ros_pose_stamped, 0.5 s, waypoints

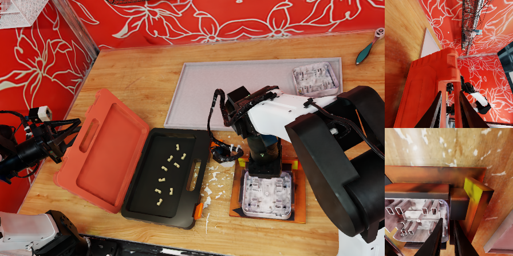R 239 -132 37, 0 -1 -100, 100 1 0, 21. L 250 309 195, 70 -70 -13, -1 -19 98, 32. Camera -92 -191 705, 53 32 -79, 19 -95 -26
right_pose: {position: {x: 0.2386, y: -0.1322, z: 0.0370}, orientation: {x: 0.702, y: 0.712, z: -0.004, w: 0.004}}
right_gripper: {position: 0.0211}
left_pose: {position: {x: 0.2503, y: 0.3095, z: 0.1947}, orientation: {x: 0.714, y: 0.234, z: 0.294, w: 0.590}}
left_gripper: {position: 0.0318}

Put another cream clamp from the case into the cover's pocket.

right_pose: {position: {x: 0.2271, y: -0.1191, z: 0.0778}, orientation: {x: 0.705, y: 0.709, z: -0.006, w: -0.017}}
right_gripper: {position: 0.0215}
left_pose: {position: {x: 0.2503, y: 0.3095, z: 0.1946}, orientation: {x: 0.714, y: 0.235, z: 0.294, w: 0.590}}
left_gripper: {position: 0.0323}
